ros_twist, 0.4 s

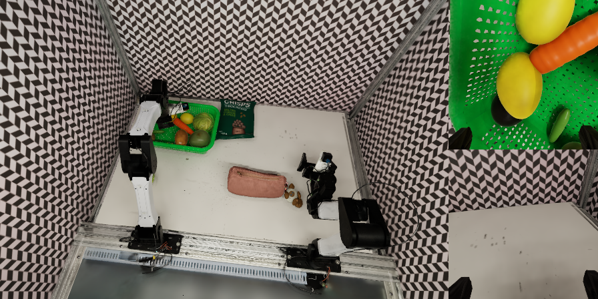R 380 -310 117, 98 -9 -17, -9 -100 -2, 93. L 536 369 111, 45 13 -88, -82 -34 -47, 93. Camera -129 42 978, 51 3 -86, 10 -99 2

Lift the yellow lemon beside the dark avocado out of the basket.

right_twist: {linear: {x: 0.000, y: 0.000, z: 0.000}, angular: {x: 0.00, y: 0.00, z: 0.00}}
right_gripper: {position: 0.093}
left_twist: {linear: {x: 0.054, y: 0.017, z: -0.061}, angular: {x: 0.00, y: -0.01, z: 0.00}}
left_gripper: {position: 0.074}
